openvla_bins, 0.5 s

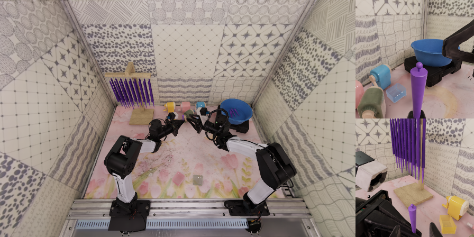R 69 -3 816, -84 -40 35, 54 -66 52, 27. L 28 18 875, 82 -43 37, 57 63 -53, 3. Camera 881, 0 -63 -77

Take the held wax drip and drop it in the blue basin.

128 128 128 128 128 128 76 127 128 128 128 128 128 0
